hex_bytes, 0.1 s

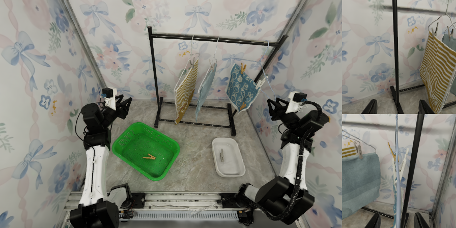R 503 488 480, -19 -1 98, 98 -3 19, 37. L -211 479 480, 43 1 90, 90 -1 -43, 43. Camera 893, 1 78 63, 100 -1 0

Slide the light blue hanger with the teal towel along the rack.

8038048198008008009D2800800800800800800869
